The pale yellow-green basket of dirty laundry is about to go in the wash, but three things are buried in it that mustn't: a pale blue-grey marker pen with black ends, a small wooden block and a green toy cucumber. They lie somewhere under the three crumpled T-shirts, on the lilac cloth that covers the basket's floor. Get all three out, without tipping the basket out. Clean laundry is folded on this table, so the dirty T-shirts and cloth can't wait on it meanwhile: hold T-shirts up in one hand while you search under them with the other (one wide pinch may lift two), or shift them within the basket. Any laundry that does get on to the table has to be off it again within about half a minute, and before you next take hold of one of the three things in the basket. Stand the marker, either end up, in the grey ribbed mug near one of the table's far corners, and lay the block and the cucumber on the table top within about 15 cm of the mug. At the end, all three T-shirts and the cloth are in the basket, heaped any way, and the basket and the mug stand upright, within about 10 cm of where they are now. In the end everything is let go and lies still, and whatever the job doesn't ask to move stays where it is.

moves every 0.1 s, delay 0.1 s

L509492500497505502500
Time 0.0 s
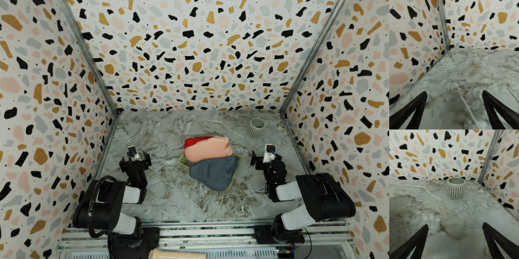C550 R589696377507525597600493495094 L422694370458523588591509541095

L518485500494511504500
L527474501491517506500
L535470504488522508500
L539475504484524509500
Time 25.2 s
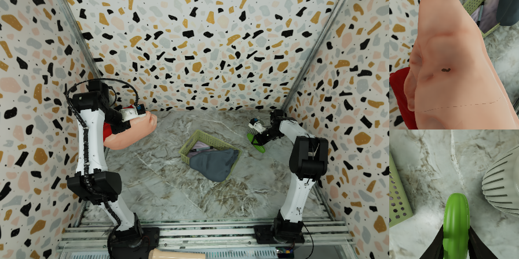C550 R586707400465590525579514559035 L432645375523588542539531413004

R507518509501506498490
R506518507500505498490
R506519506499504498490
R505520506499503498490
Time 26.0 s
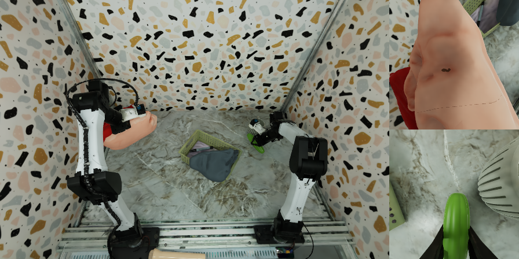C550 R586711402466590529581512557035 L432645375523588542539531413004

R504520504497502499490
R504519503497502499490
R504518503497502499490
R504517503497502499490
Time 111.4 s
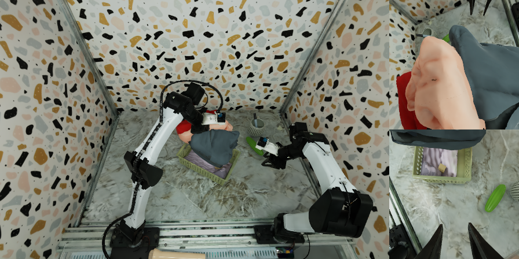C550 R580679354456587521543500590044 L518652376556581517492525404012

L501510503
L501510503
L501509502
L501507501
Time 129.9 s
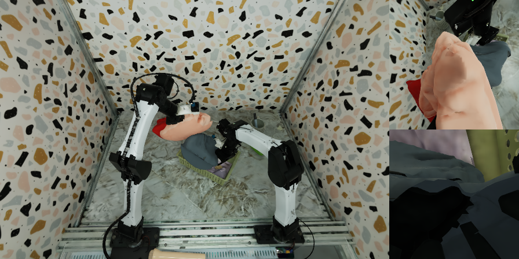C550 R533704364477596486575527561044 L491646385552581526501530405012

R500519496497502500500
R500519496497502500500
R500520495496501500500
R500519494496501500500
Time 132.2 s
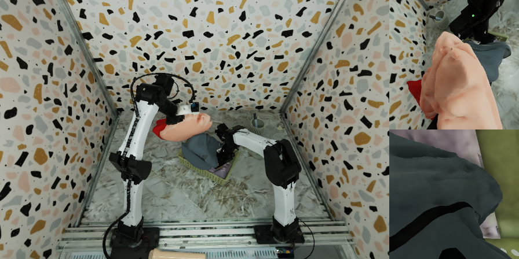C550 R531712363475595484575530559044 L491646385552581526501530405012

R503501500
R503501500
R502501500
R502501499
R502501499
R502500499
hold
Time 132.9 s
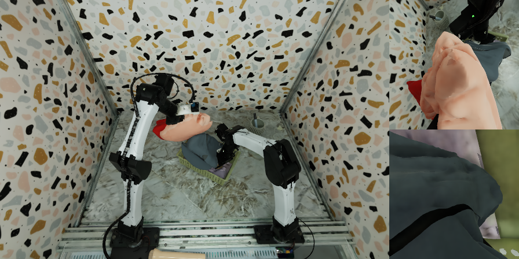C550 R531712363476596484575529560044 L491646385552581526501530405012

hold
hold
hold
hold
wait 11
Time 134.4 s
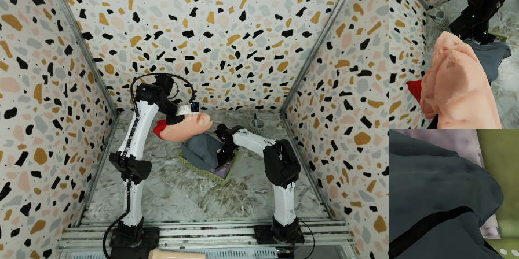C550 R532712363476596484575529560044 L491646385552581526501530405012

hold
hold
R500500500500500500460
R499500500500500501460
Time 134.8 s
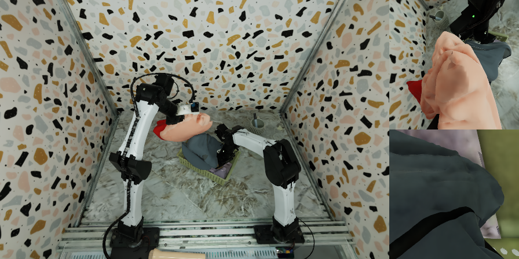C550 R532712363476596484575528560030 L491646385552581526501530405012

R500500501500500500470
R499499501500501501470
R499499501500501501470
hold
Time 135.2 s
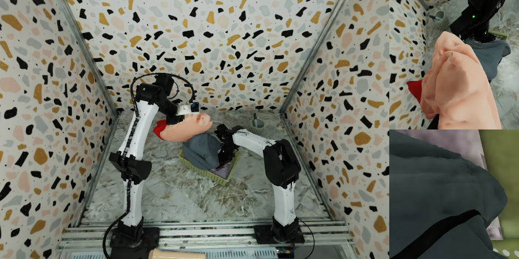C550 R532712363477596484575528560030 L491646385552581526501530405012

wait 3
R502494501503506501490
R504488502505512501490
R507480503509518501490
R509473506511523501490
R511462512515525500490
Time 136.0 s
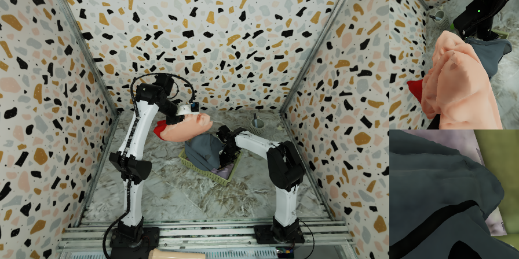C550 R535711360477597488582525551030 L491646385552581526501530405012

R510452519518526500490
R511442523520526500490
R512437523521526500490
R510445524518520501490
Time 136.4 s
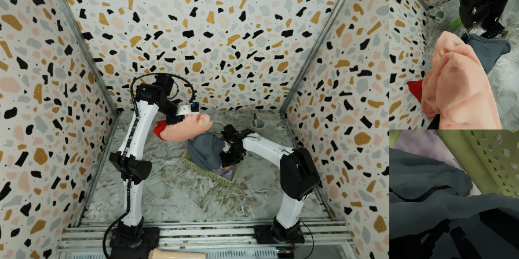C550 R542702361486599504594512533030 L491646385552581526501530405012

R505456525514514502490
R499464527512509504490
R495467527512505506490
R492470525511503506490
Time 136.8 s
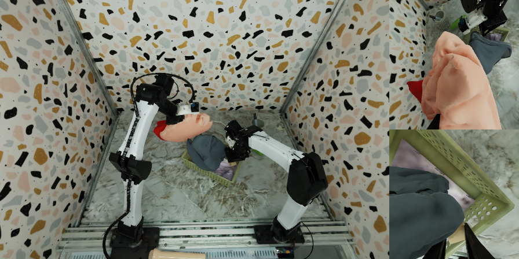C550 R548696364493599511597505522030 L491646385552581526501530405012

R491472524510502507490
R490472524510502507490
R490474525510502507490
R489476523510502507490
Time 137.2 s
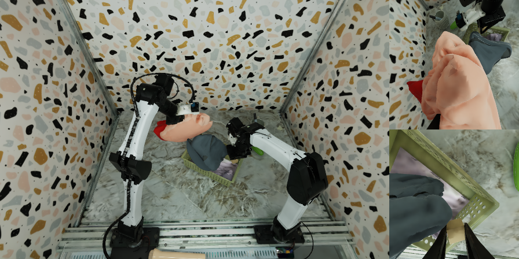C550 R550694366495599511598503520030 L491646385552581526501530405012

R487477521510501507490
R485478520510500508490
R484478520510500508490
R483478520510500509490
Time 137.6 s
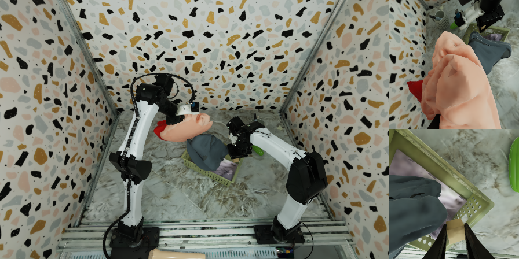C550 R550694366496599511598501519030 L491646385552581526501530405012

R483478520510500509490
R485481517509500508490
R488487512507500507490
R491491507505500505490
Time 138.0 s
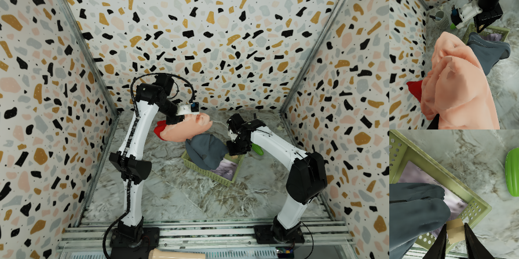C550 R548690370492598517598504519030 L491646385552581526501530405012

R494493504504500504490
R497494502503500502490
R499495501
R500496499
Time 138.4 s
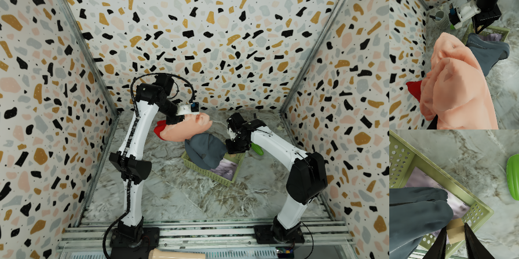C550 R547689372490597520598507519030 L491646385552581526501530405012

R501497499
hold
hold
R501502499
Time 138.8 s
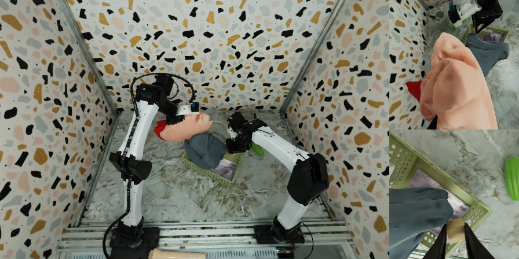C550 R547688372489597521598507519030 L491646385552581526501530405012

R501502499
R501502499
R501502499
R500502499
R500502499
hold
R507502513499500498490
R513501526499500497490
R512501529499499497490
R516505534498499495490
R517509532496498493490
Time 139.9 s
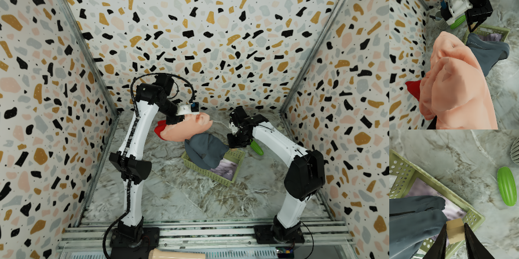C550 R550686380490597523598507516030 L491646385552581526501530405012

R519508536496497492490
R522510538496498492490
R524511536496498491490
R523513535495498491490
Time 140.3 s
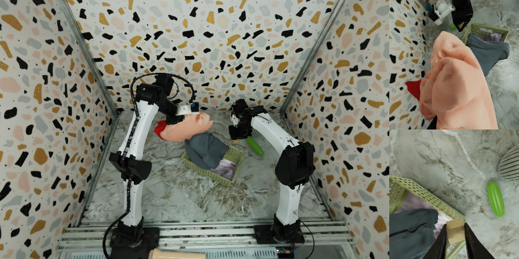C550 R554686394493597524599503516030 L491646385552581526501530405012

R522520533495497491490
R521527531494497490490
R522532528494498490490
R520537526494498490490
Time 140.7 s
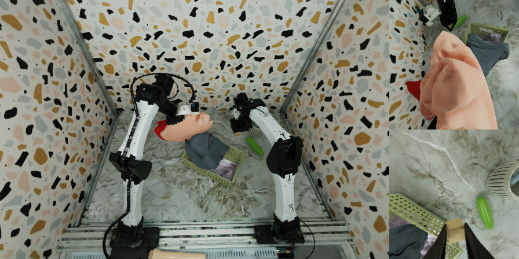C550 R559691407499597524599497516030 L491646385552581526501530405012

R518541523494498491490
R517543522495498491490
R516544520495498491490
R515541517495499492490
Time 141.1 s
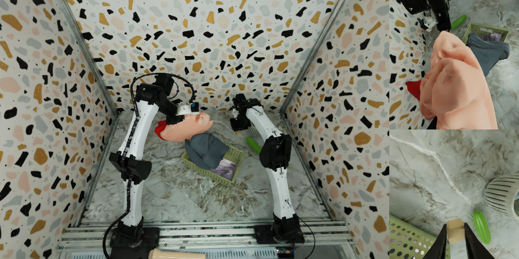C550 R562701416504597522598492517030 L491646385552581526501530405012

R513536514496499493490
R511527507496499494490
R510524502495499495490
R508523500496499495490
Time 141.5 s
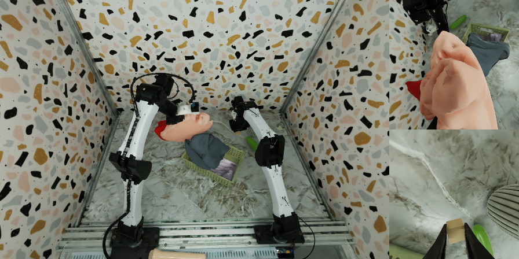C550 R564708421507597522598489517030 L491646385552581526501530405012

R508525500496499496490
R508524498495499496490
R507524499496499496490
R506524499496499496490
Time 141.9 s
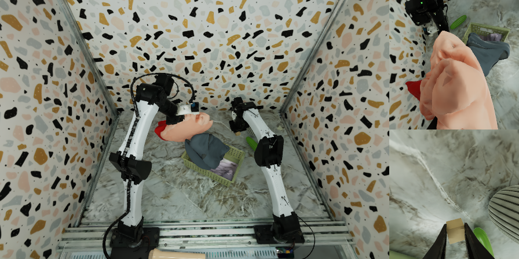C550 R565710421508598520598488517030 L491646385552581526501530405012

R506524499496499497490
R506527498496499497490
R506530498495499497490
R506527497495499497490
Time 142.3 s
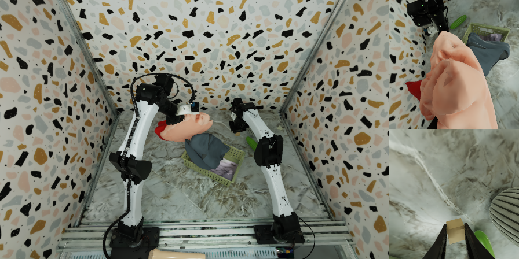C550 R565713421509598520598488517030 L491646385552581526501530405012

R505519499497499497490
R505516499497499497490
R505516499497499497490
R505516498497499497490
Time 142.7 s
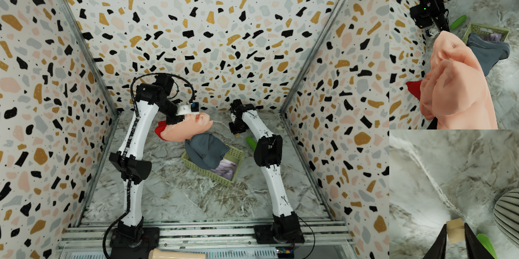C550 R565714421509598520598488517030 L491646385552581526501530405012

R505516498497499497490
R504514498497499497526
R504512498497500498526
R503507498498500499523
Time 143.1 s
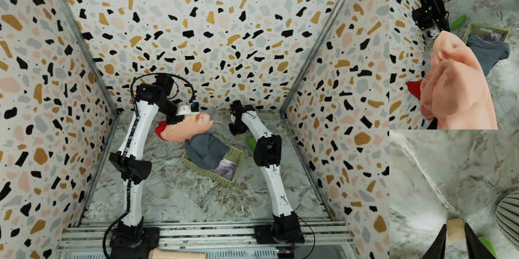C550 R566718421511598517597486518054 L491646385552581526501530405012

hold
hold
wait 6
R500484493501498501500
R500467488502496502500
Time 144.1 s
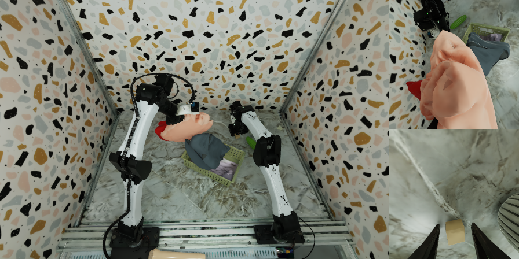C550 R566718421511598518597486519055 L491646385552581526501530405012

R501447479504493504500
R499427479509490506500
R494430490512492507500
R494430493516487509500
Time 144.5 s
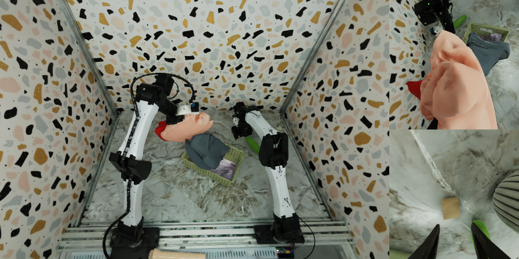C550 R569708411510598515596487525055 L491646385552581526501530405012

R497441488517483511500
R503451475514478511500
R505448478517476512500
R502444484521474512500
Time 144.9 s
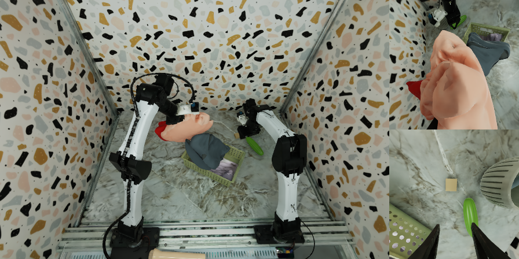C550 R574697401499598521592493538055 L491646385552581526501530405012

R499445484522472512500
R496451484520473511500
R495455486518475511500
R491466495514482508500
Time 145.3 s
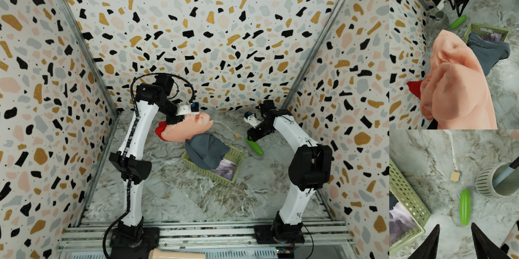C550 R578686393485594531583495556055 L491646385552581526501530405012

R488474501511487506500
R486481504509491505500
R487483504508494505500
R488483504508496504500
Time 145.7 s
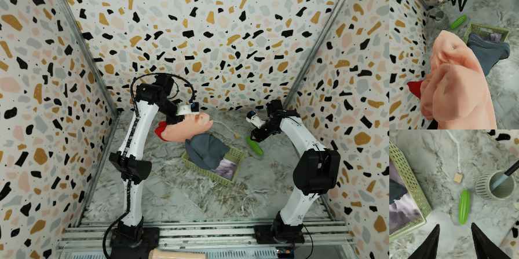C550 R579684393480592533578495562055 L491646385552581526501530405012

R489483504508497504500
R491483504507498503500
R492486503505498503500
R494492502503499502500
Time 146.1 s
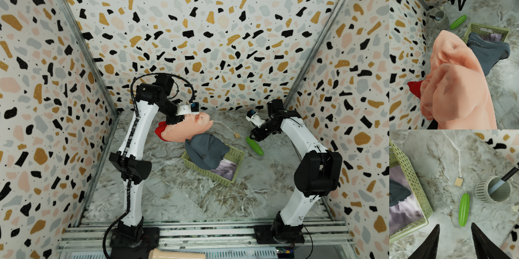C550 R577680393476590537577494563055 L491646385552581526501530405012

R497498501
hold
hold
hold
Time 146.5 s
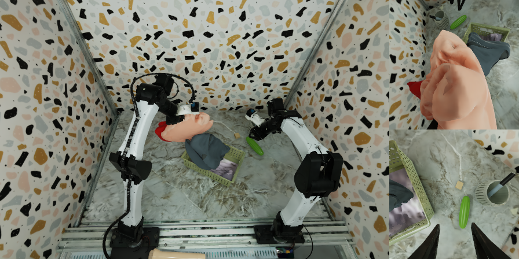C550 R576680394475589538577494564055 L491646385552581526501530405012

hold
R494498495500494501539 L492499500
R488495490500488503539 L484498500501500500490
R480492483501481505520 L477496500502500499490
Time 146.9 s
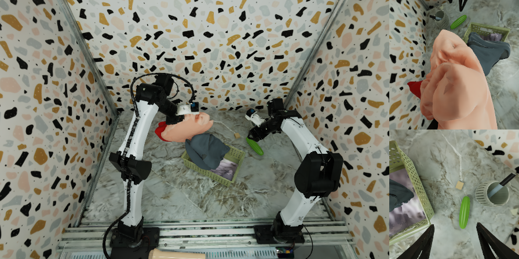C550 R575679394473588538575494566093 L490647386551582526502529404012

R475490478500477506500 L474493497503500499490
R472490474500474507500 L475484496506501497490
R470491472499472507500 L478479494508503497490
R470491472499472508500 L480479493507504496490
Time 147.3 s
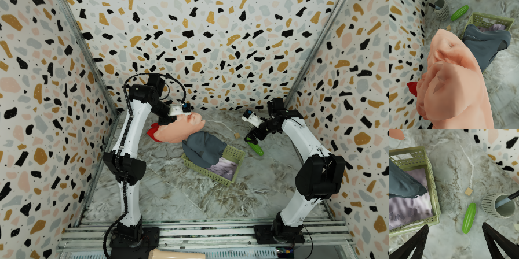C550 R568676389460585533558496581093 L480648387549583527504529404012

R470490471499471508500 L481481493507504496490
R470486472499471509500 L488486493505504496490
R471485474500472508500 L496488492503503497490
R479490479498479507500 L503487494503503497490
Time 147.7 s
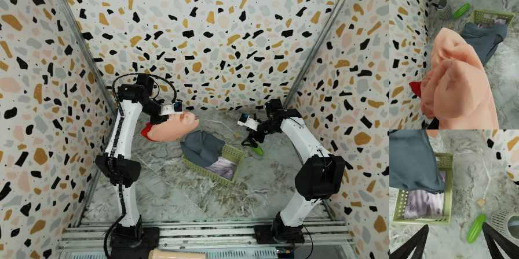C550 R560671382447581523535497594093 L474647387550582529504532405012

R482497480497482506500 L504488494503503497490
R484501481495484505500 L504488494503503497490
R484501483495484505500 L504488494503502497490
R485501485495486504500 L503489495503502497490
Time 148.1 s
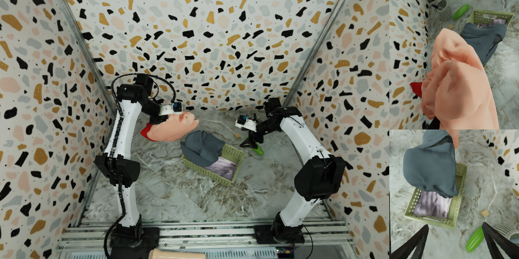C550 R555668378440578515519495598093 L474646386551581529503532405012

R490504489494490503500 L502490495502501498490
R492506489493492503500 L501494497
R493506490493492503500 L501498499
R492506490493492503500
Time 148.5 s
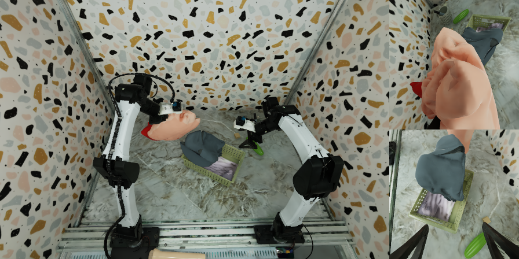C550 R552667376437577511510495599093 L475643385553579530502534406012

R491505490493492503500
R490505489493492503500 L500502501
R493506491493494503500 L500503501
R496507493493496502500 L499503501
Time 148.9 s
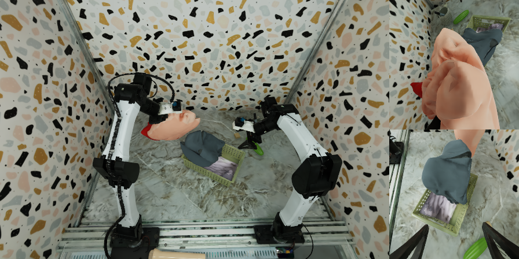C550 R550666374435576507503494600093 L475643385553579531502535406012

R498507495493498501500 L499503502
R498508496493498501500 L500503502
R498508496492499501500 L500503502
R498508496492499501500 L500504502
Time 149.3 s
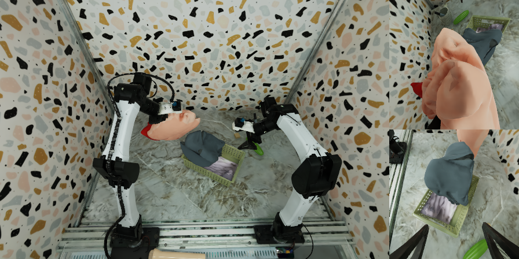C550 R550666374435576505502495600093 L475642385553579531502535406012

R499507496493499501500 L500505502
R499503496496499501500 L500504502
R500500498 L500504502
L500504502
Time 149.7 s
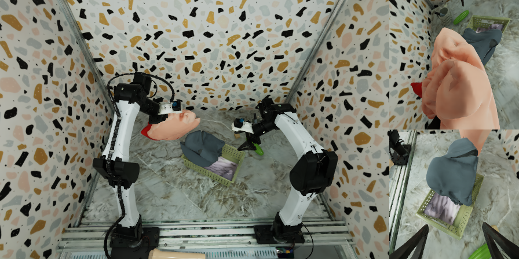C550 R550668372434575500501501600093 L475643385553579531502535406012

L500504502
L499502501
hold
hold
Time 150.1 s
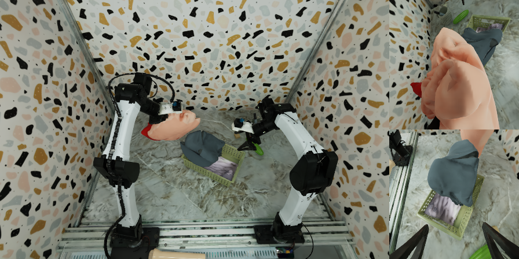C550 R549668372434575500501501600093 L475643385553579530502534406012

R488504508497497501500
R475507516494493502500
R476507514494494502500
R472510510492492502500
R471508507490492502500
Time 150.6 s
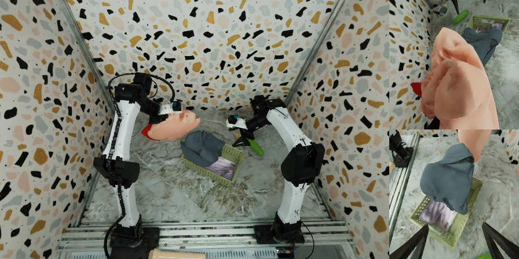C550 R543671378433574492494505600093 L475643385553579530502534406012

R470505511492491503500
R469512505491492502500
R471517496490493501500
R473518491492496501500
